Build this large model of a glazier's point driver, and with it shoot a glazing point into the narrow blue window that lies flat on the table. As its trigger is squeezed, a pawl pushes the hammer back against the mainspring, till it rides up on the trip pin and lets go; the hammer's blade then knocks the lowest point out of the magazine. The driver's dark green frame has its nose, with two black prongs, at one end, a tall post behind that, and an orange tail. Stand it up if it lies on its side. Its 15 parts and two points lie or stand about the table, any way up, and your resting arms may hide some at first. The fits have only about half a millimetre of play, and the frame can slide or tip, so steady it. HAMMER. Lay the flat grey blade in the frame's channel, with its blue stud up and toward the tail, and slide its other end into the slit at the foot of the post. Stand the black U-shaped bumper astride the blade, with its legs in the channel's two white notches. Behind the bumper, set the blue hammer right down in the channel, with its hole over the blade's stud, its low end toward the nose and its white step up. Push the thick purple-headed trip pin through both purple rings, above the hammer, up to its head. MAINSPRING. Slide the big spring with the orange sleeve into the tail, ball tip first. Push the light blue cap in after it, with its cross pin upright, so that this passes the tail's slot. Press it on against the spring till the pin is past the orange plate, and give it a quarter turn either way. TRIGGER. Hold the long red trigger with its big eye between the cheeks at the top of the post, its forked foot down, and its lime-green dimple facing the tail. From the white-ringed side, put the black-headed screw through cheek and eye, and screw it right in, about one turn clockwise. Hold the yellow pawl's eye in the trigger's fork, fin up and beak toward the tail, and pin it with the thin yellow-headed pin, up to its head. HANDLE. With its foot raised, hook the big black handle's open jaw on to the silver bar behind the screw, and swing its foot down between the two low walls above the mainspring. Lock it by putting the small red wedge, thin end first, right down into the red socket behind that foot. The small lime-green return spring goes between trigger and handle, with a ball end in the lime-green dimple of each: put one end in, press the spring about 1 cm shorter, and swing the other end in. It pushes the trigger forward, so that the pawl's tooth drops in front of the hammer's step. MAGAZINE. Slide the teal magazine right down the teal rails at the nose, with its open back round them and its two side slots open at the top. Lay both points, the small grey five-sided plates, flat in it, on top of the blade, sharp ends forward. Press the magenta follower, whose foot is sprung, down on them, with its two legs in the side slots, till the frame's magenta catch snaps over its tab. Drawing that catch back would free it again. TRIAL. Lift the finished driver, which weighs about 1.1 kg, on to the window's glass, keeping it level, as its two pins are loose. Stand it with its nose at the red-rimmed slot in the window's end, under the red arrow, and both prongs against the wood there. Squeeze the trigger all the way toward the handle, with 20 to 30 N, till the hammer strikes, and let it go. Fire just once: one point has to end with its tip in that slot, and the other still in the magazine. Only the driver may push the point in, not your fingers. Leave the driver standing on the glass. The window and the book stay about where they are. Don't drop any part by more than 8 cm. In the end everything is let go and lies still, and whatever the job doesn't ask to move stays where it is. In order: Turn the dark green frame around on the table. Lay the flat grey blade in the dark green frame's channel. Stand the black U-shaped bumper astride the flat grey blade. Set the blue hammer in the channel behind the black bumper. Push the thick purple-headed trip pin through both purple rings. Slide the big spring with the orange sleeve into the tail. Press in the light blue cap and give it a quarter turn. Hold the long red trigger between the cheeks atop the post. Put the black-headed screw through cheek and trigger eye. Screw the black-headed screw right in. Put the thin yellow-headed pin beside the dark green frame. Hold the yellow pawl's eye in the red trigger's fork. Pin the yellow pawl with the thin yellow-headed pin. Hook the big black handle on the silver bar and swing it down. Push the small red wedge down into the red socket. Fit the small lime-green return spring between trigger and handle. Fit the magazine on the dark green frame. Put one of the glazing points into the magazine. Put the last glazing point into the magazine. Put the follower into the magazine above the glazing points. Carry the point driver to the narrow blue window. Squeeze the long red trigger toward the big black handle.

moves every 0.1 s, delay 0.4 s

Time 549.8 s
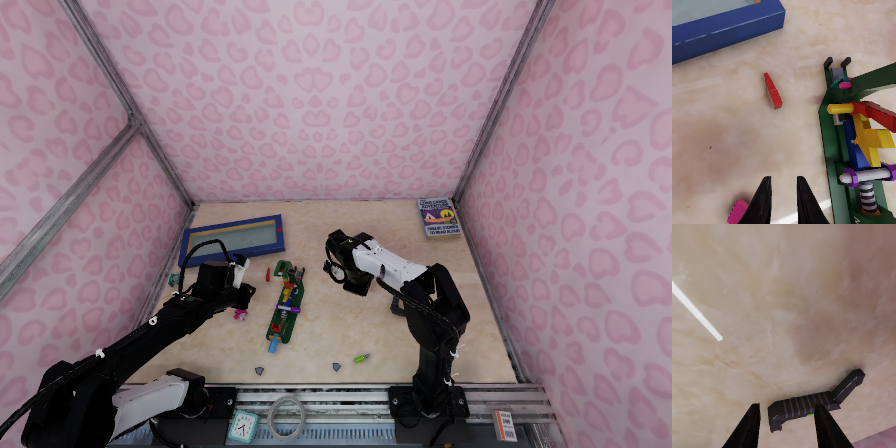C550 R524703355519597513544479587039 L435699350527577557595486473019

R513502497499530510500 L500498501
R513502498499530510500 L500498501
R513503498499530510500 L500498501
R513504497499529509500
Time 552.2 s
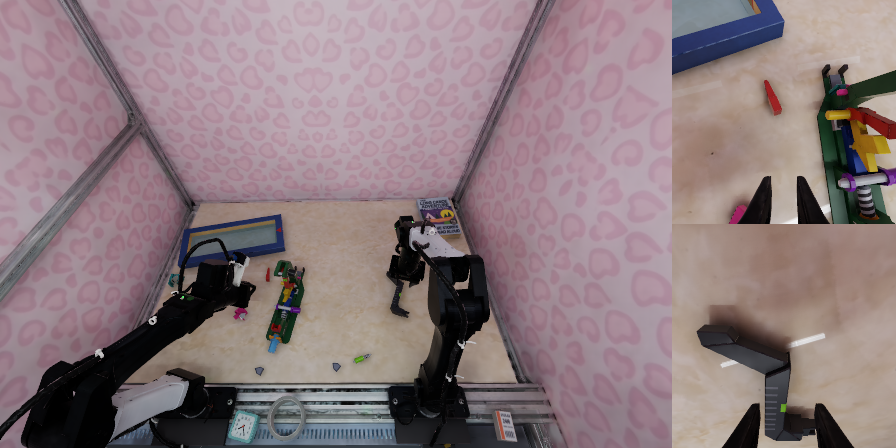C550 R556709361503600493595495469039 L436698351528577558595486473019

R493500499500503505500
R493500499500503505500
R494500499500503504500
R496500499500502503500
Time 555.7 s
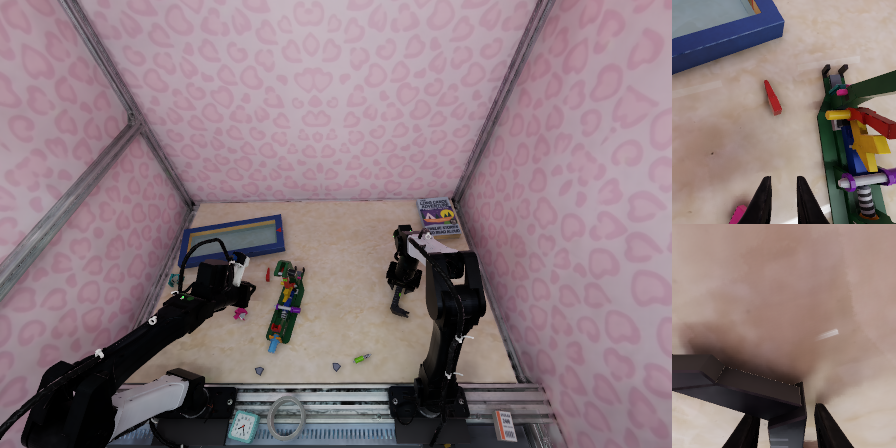C550 R553719360498600492593499463039 L436698351528577558595486473019

R501500500500500499481
R501500499500500499481
R502500499500500499481
R502500499
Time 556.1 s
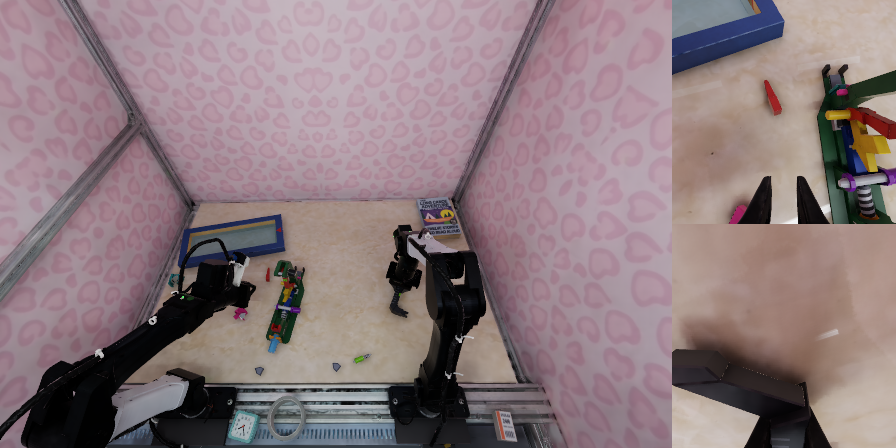C550 R553719360498600492593499463020 L436698351528577558595486473019

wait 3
R501493499 L504493496501502503500
R501486499 L507486492501504506500
R496475497500498502490 L512471484503508512507
R490464496500496505490 L516459477504511517507
R478461495501493511490 L514457473504511520511
R467461496503490516490 L508463472502509522507
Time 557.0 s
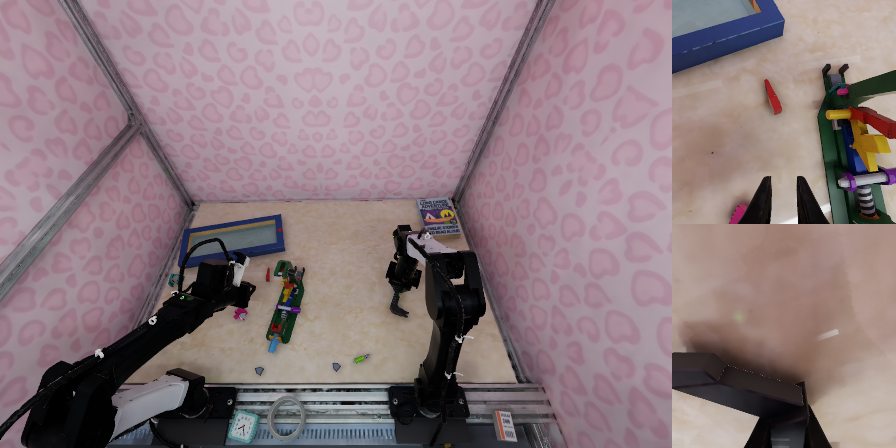C550 R553719360499600491593498463020 L436697350527577557595487473019

R465468494502490517490 L499477475500506521500
R460473492501489520490 L497480475500505522508
R458474491502489522490 L497476474501506522508
R460473493503490521490 L499476477501506520500
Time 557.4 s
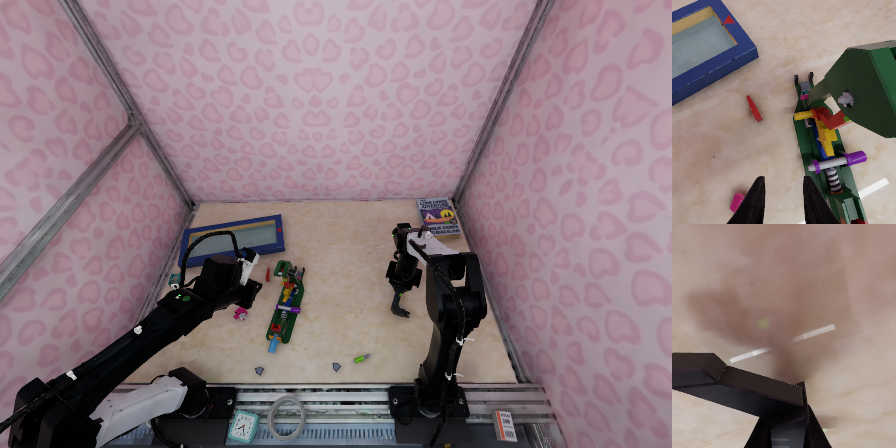C550 R551713357496599489594500467020 L445681345525576560591502459031

R457472491503489523490 L498474479502506520507
R455473487501488524490 L497476478501506523507
R459476487500489522490 L497480479501505521500
R456475485500488524490 L497483482503505522500
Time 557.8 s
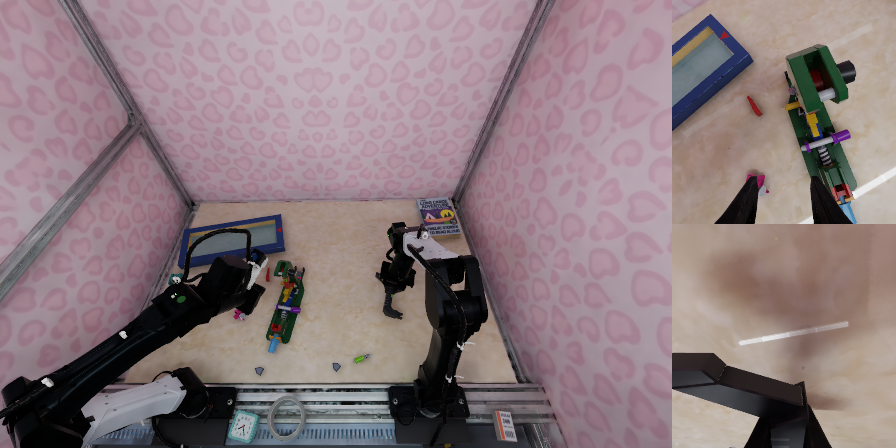C550 R541710355483598487596513476020 L449671338519578560585517451039

R453472484500487526490 L495489485504505523500
R460474486501489523490 L494494489504504520500
R457472485501489524490 L495497492505504520500
R454470484501488526490 L497499494507505521500
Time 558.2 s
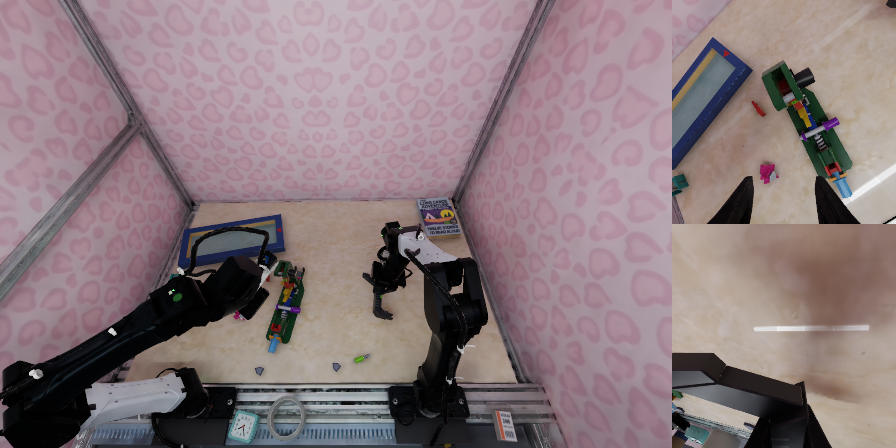C550 R531707352470594484595528486020 L452663332513579560576531443045

R460472487501490523490 L498499495506505518500
R457470487501489525490 L500499497507506519500
R454469486500489527490 L500497497508508521500
R460471489500490524490 L500496497508507518500
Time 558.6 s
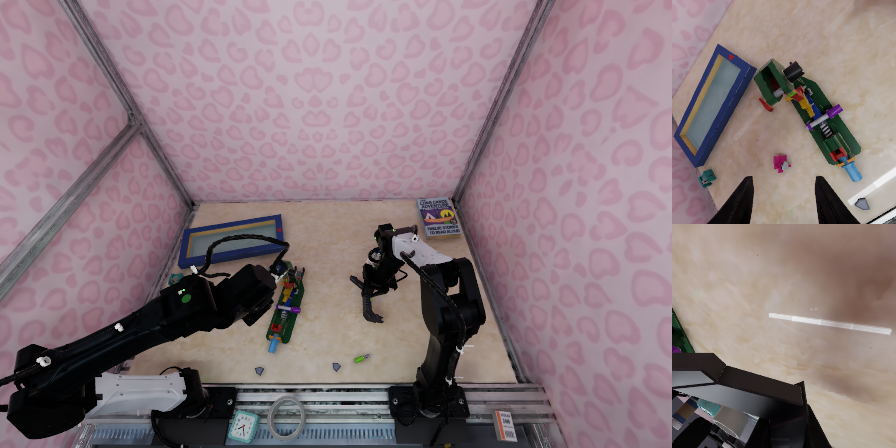C550 R521704348457588479590543496020 L455661329504579562565545438045

R456470488500489526490 L501497497508508520500
R454470488500489528490 L500496497509509521500
R460473492500491525490 L500496498508507519500
R459471491497491527490 L501496497509508521500
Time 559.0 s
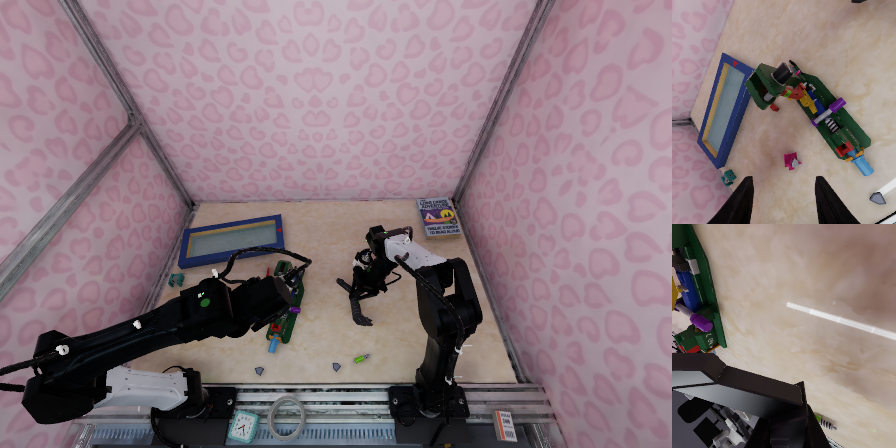C550 R510700343447580473582557505020 L458662327498576565552556436045

R459468492495491529490 L502495497510510523500
R462466494494492528490 L506495496511512525500
R466465494493493526490 L506495496511513527500
R476468496495496521490 L505493496512513528500
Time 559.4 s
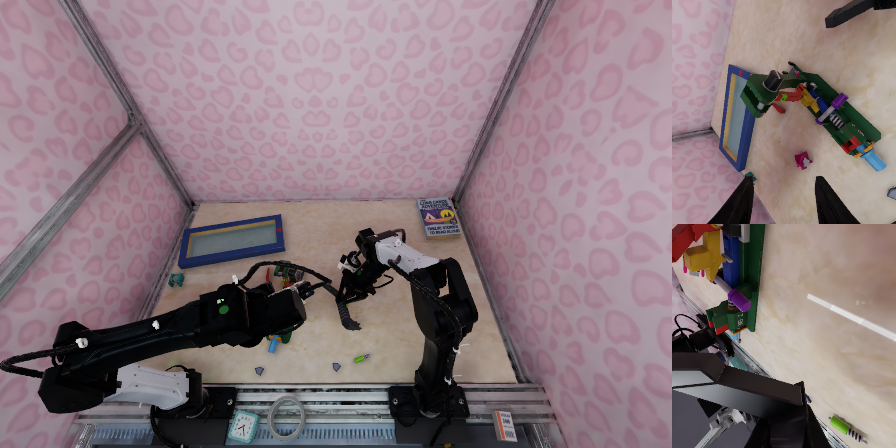C550 R501697339438571466572569512020 L461662326493572569538566435045

R484472498496498516490 L506492496512513528500
R488476500497500513490 L505491496512514528500
R489478501498500511490 L505491497513514529500
R490479502498500511490 L505491497513514529500
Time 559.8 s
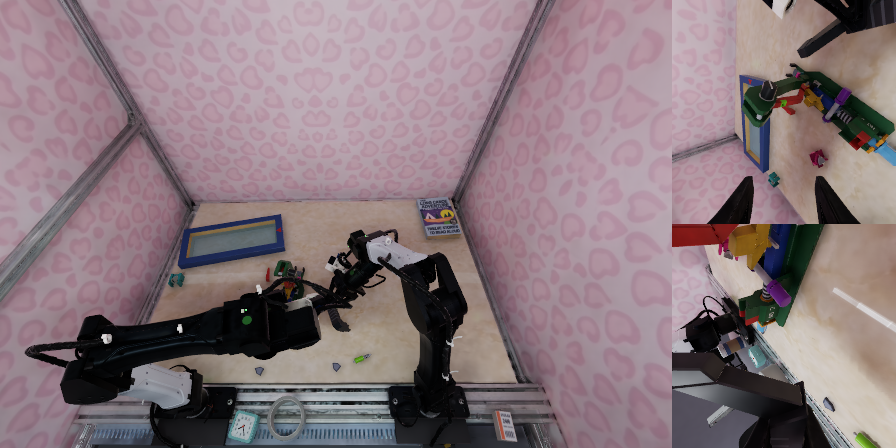C550 R493694337431558458559580513020 L466663324489566574515575436045

R490480502498500511490 L507490497513515529500
R491482501498500510490 L509491496513515529500
R493487500498501507490 L510491496513515529500
R496492499498501505490 L516501498511515530500
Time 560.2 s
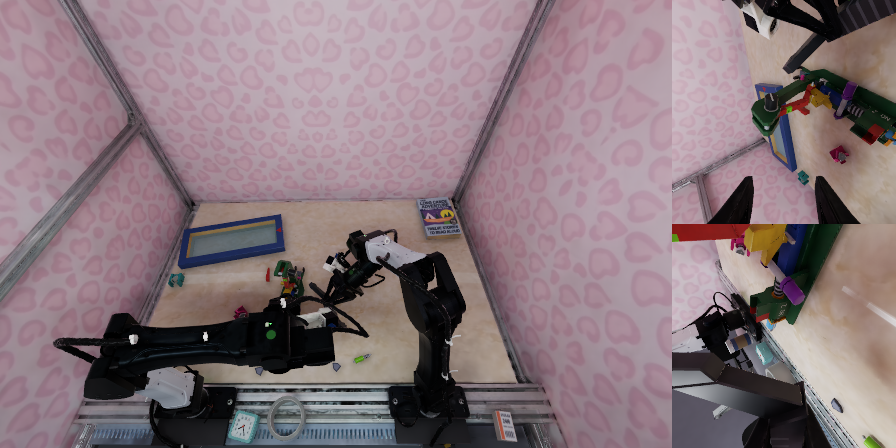C550 R493692336429556457557581513020 L471663322487557581490580441045

R497495500498500503490 L521511500509514531500
R498497500 L514509501507510524500
R499499500 L517513501506509522500
L520515501505509520500
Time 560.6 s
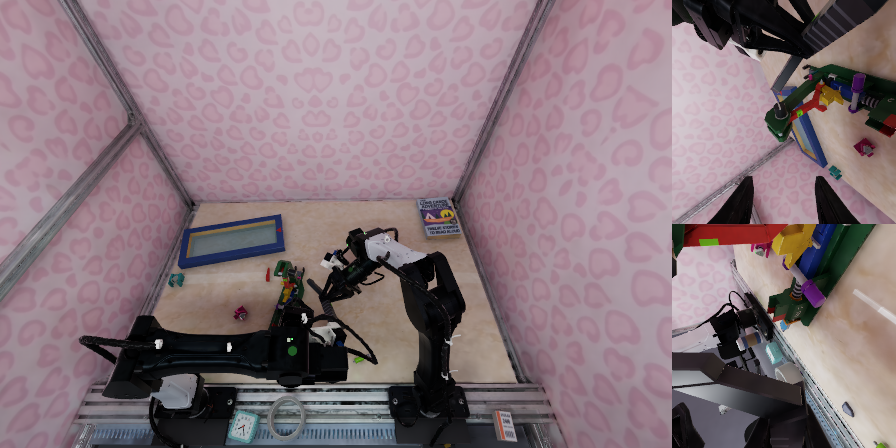C550 R491689337425550456551585512020 L477664320486549586465579450045

L524517501504509520500
L523520500504509520500
L520517499504509519500
L517513499504508517500
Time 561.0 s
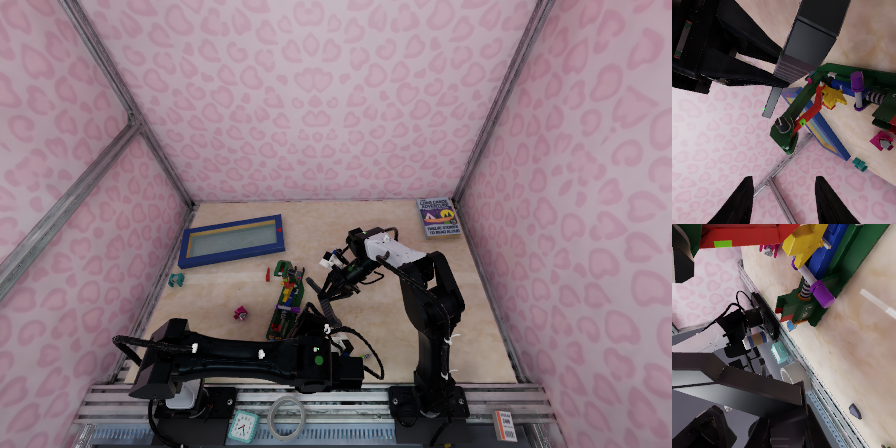C550 R490688337424548456549586511020 L483670321484545588446571454045

L514509499504508515500
L511506500504507514500
L506502500505506511500
L506501499505505510500
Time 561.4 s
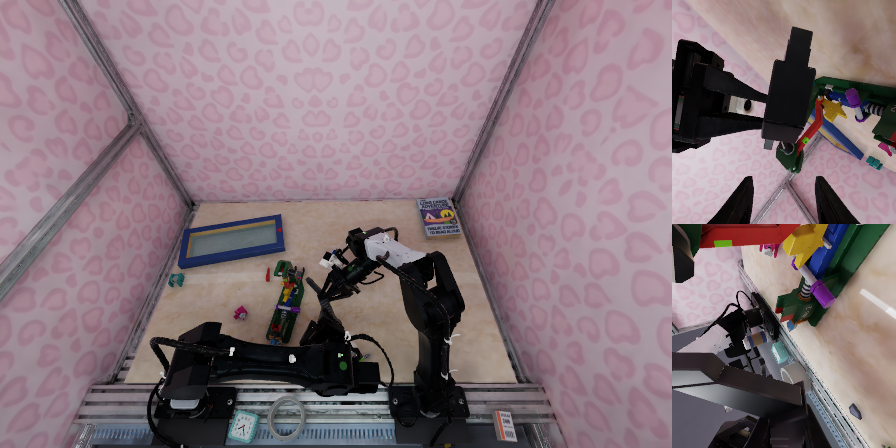C550 R490688337425548456549586511020 L490678321482543588434561457045

L504501499505505510500
L505501499505505511500
L504502499504505511500
L505502499504505511500
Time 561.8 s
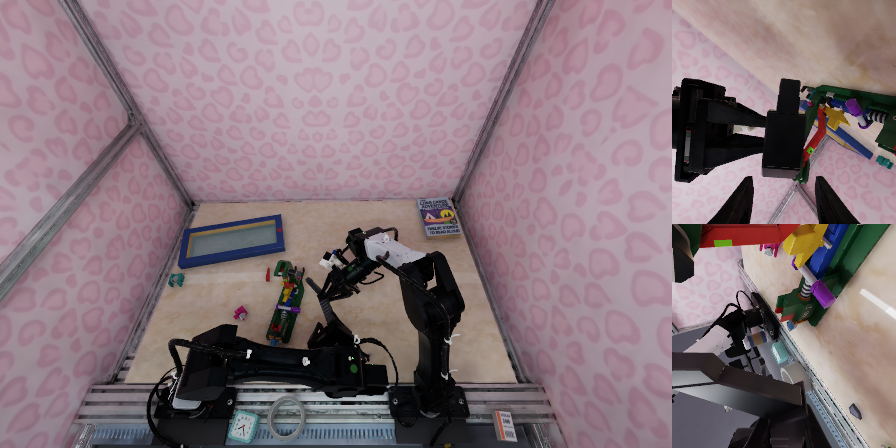C550 R490688337425548456549586511020 L493681321482543589429557458045

L503501499505505510500
L501499499505504509500
L500497498505504508500
L499496498505503507500
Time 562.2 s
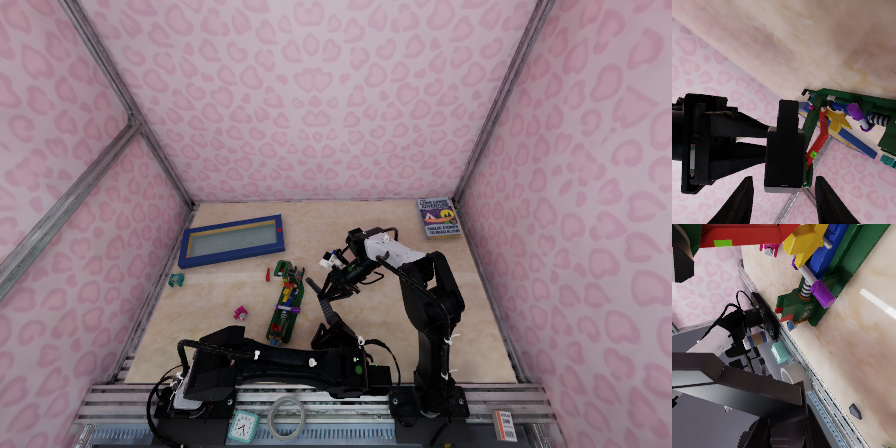C550 R490688337425548456549586511020 L496684322482543589426554459045

L498495498505503507500
L498496498505503507500
L497496498505503508500
L496496499504503507500
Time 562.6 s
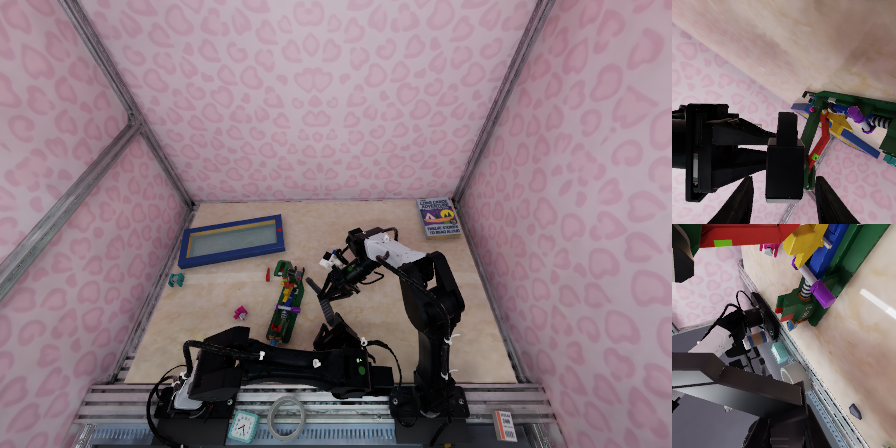C550 R490688337425548456549586511020 L497684322482543589425553460045

L496496500503502505500
L497497501502501503500
L497499501
L497500500
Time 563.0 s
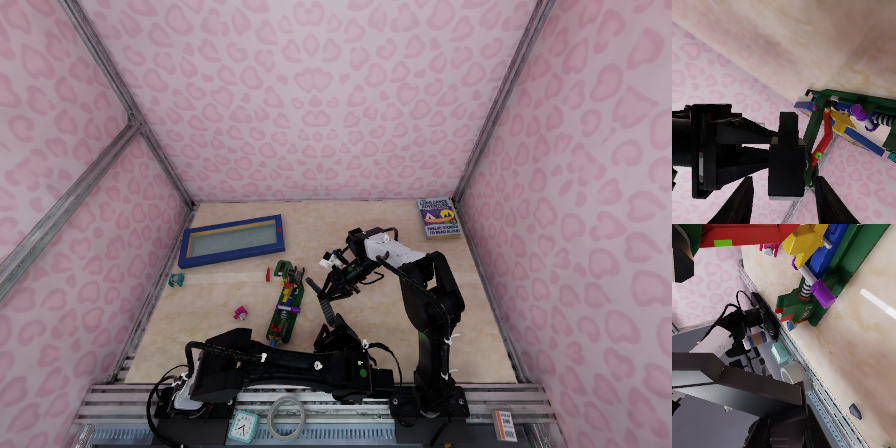C550 R490688337425548456549586511020 L497684321483539590422551463045

L498501500
L498502500
hold
hold
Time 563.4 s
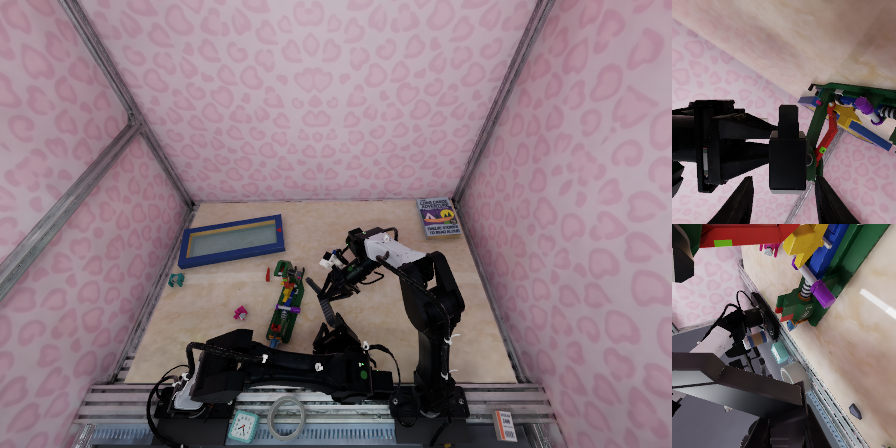C550 R490688337425548456549586511020 L496683321483537591421550465045

hold
hold
hold
L499500502
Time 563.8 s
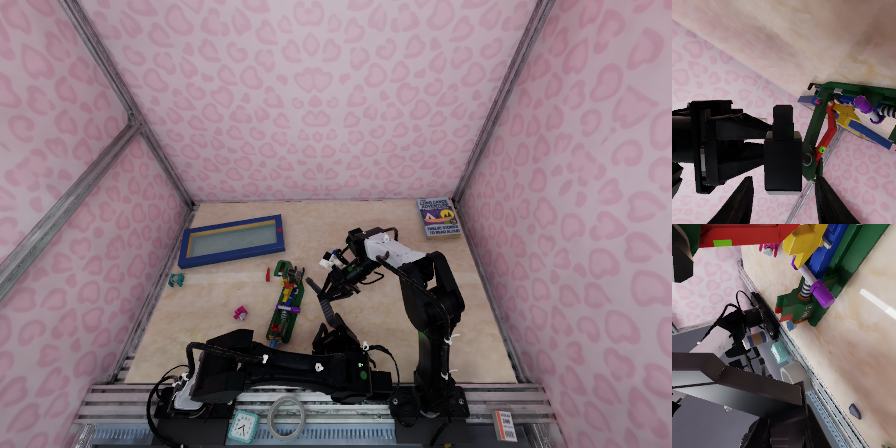C550 R490688337425548456549586511020 L496683321482537591420549465045

L499500504499499499500
L498500507
L499499509498498498500
L498500511498498497500
L497500514498498497500
L497500513499499496500
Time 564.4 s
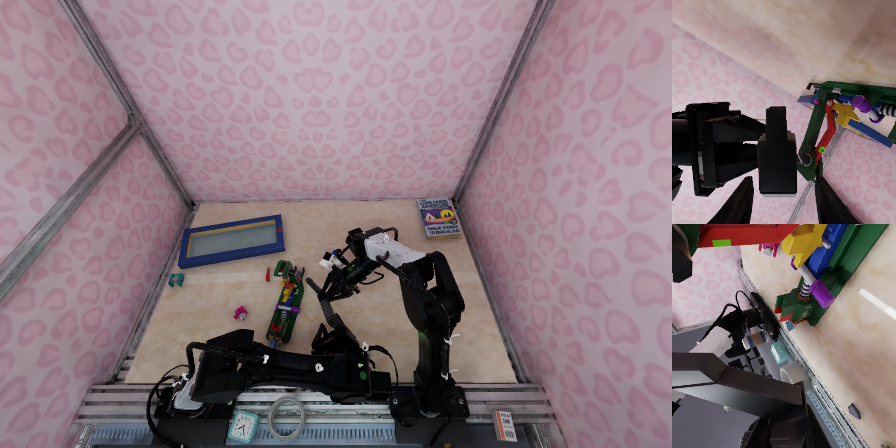C550 R490688337425549456549586511020 L496684321482537591419547465045

L498498512499499496500
L501496510499499495500
L501496510500499495500
L500497511500499495500
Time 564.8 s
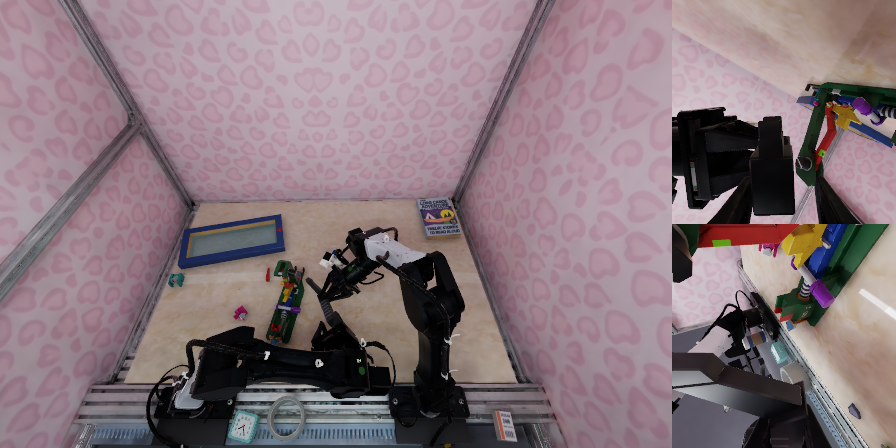C550 R490688337425549456549586511020 L494686324481537591418545464045

L500496509500499495500
L501494508500499495500
L502493507500499495500
L501492506500499495500
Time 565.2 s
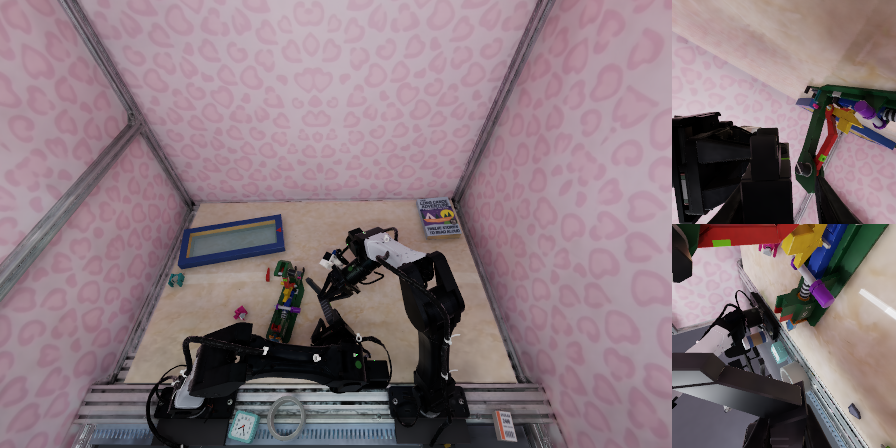C550 R490688337425549456549586511020 L494687326481538590418545464045

L500492506501499495500
L500492505501499495500
L500492505501499495500
L500492505501499495500
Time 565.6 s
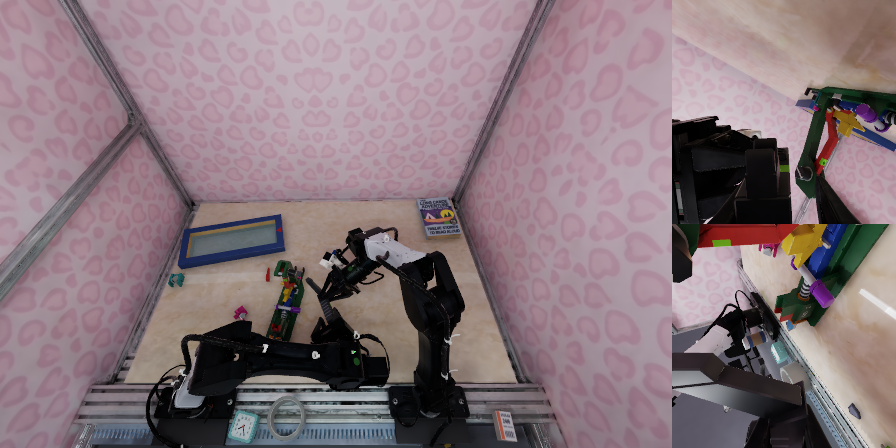C550 R490688337425549456549586511020 L494688327481539590418545464045

L500492504501499495500
L500492504501499496500
L501495502
L501498501
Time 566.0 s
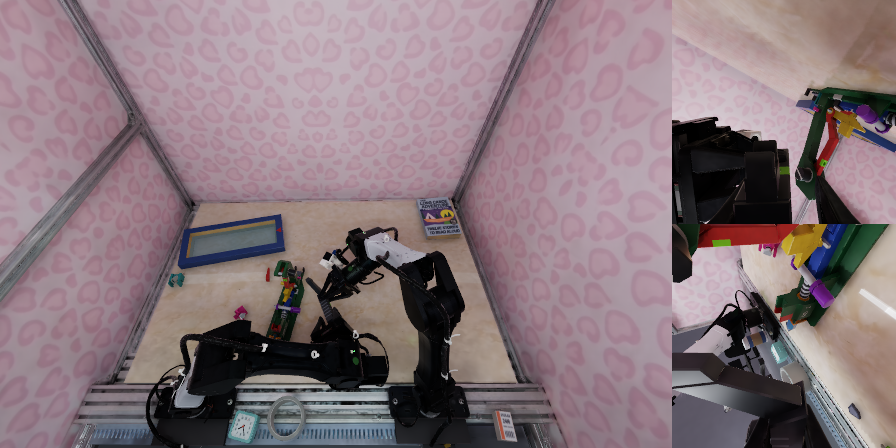C550 R490688337425549456549586511020 L494688328481539590418545464045

hold
hold
L501500500500500500460
L501500500500500500460
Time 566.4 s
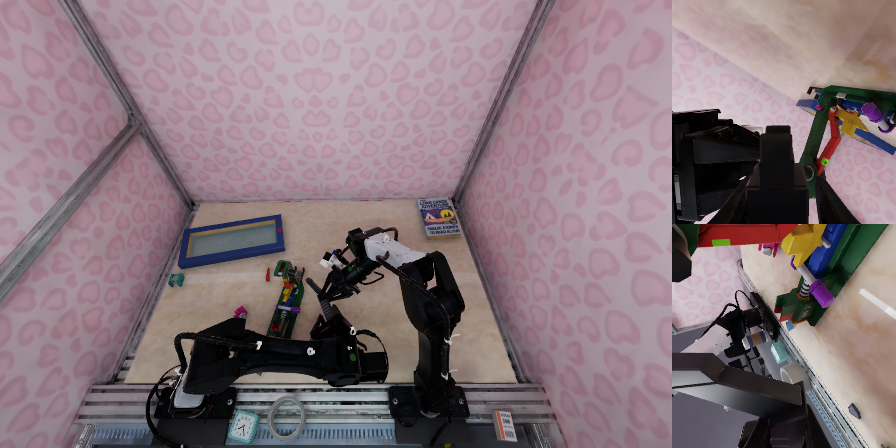C550 R490688337425549456549586511020 L494686329482539590420548463045

L501500500500500500477
L500501500499499500480
L500501500499499500480
L500500500499500500480
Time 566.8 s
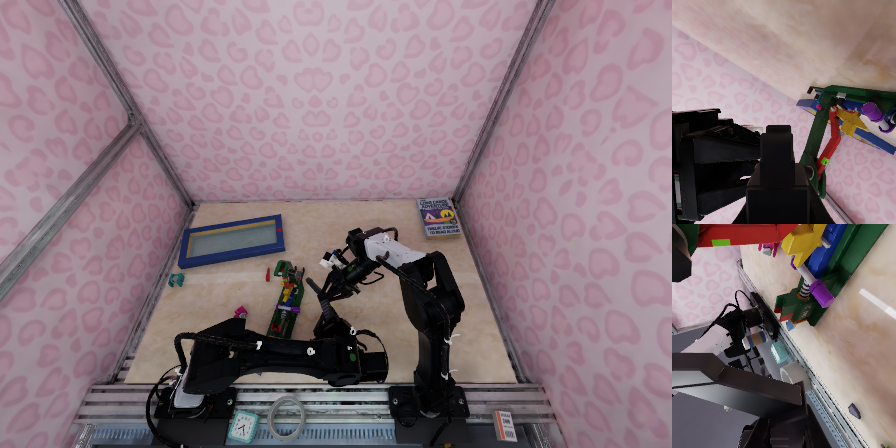C550 R490688337425549456549586511020 L494686329482538591420549464022

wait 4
R501500500500500500514
R501500500501500500514
R501500500501500500512
hold
hold
hold
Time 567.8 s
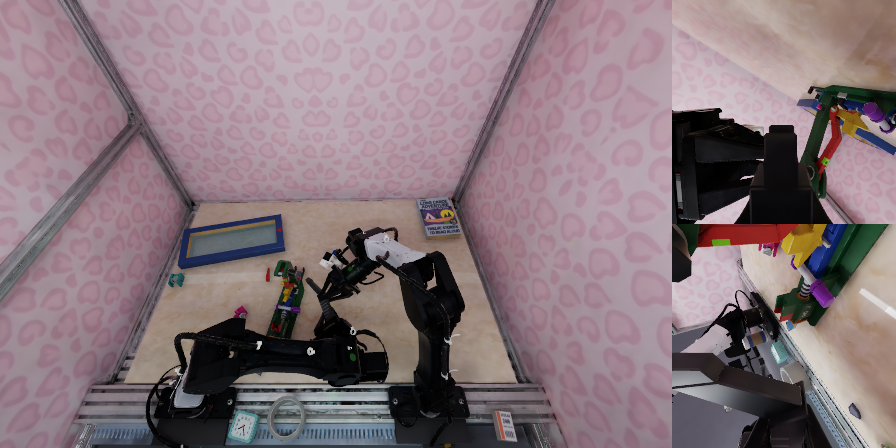C550 R490688337425549455549586511032 L494686329482539590421549463022

hold
hold
hold
hold
